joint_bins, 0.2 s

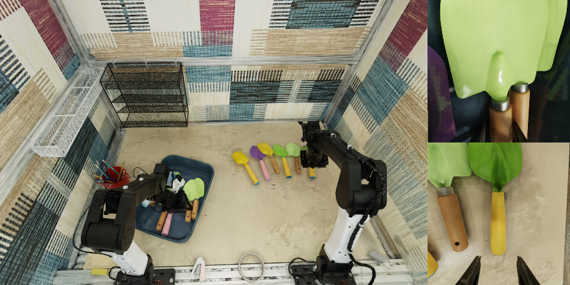R joints -2 111 87 -55 18 6, 404 -375 75, 14 -32 -94, -20 -93 29, 41. L joints -8 94 47 -40 35 -6, 246 174 25, -4 -57 -82, -3 -82 57, 30. Camera -116 64 876, 64 -1 -77, -3 -100 -1

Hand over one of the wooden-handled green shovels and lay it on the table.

129 121 137 113 116 128 114 127 128 128 128 126 127 0
